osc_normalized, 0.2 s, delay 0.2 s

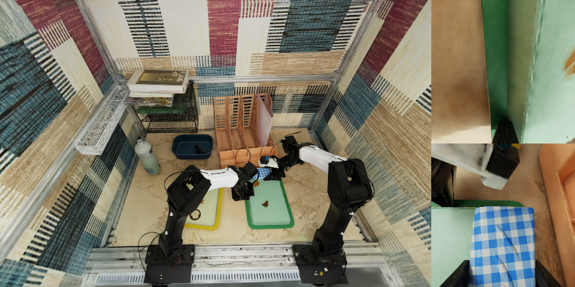R 342 -130 88, 0 67 -75, 100 3 3, 59. L 241 -35 17, 1 -31 -95, 2 -95 31, 0. Camera -160 91 882, 66 3 -75, 1 -100 -3

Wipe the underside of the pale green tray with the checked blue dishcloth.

[-0.110, -0.016, -0.096, -0.008, 0.021, 0.000, 0.60, 0.000, 0.000, 0.000, 0.000, 0.000, 0.000, 1.00]
